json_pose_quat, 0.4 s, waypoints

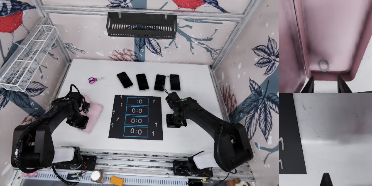R 207 -208 66, -1 0 -100, 1 -100 0, 0. L 187 318 41, -3 3 -100, -22 -98 -2, 35. Camera -113 -13 872, 55 1 -83, 5 -100 2
{"right": {"position": [0.207, -0.208, 0.066], "rotation": [0.002, 1.000, 0.007, -0.005], "gripper": 0.000}, "left": {"position": [0.187, 0.318, 0.041], "rotation": [0.014, -0.994, 0.110, 0.018], "gripper": 0.035}}

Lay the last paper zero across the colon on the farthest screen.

{"right": {"rotation": [0.002, 1.000, 0.008, -0.005]}, "left": {"position": [0.187, 0.315, 0.011], "rotation": [0.001, -0.991, 0.136, 0.001]}}
